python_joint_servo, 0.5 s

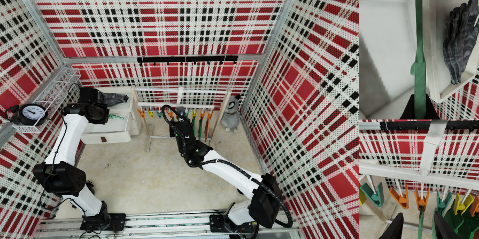R joints 48 82 68 3 37 7, 375 -50 336, 97 17 -16, 17 -99 -1, 41. L joints 4 97 106 -59 -2 -82, 443 337 287, 63 8 -77, 77 -10 63, 8. Camera -122 -62 885, 67 1 -75, 1 -100 0
right.servo_j([0.830, 1.434, 1.186, 0.056, 0.651, 0.114])
right.gripper.move(0.041)
left.servo_j([0.063, 1.701, 1.844, -1.021, -0.032, -1.433])
left.gripper.move(0.008)

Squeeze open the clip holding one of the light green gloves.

right.servo_j([0.830, 1.436, 1.186, 0.056, 0.651, 0.114])
right.gripper.move(0.042)
left.servo_j([0.063, 1.804, 1.893, -0.990, -0.016, -1.449])
left.gripper.move(0.000)
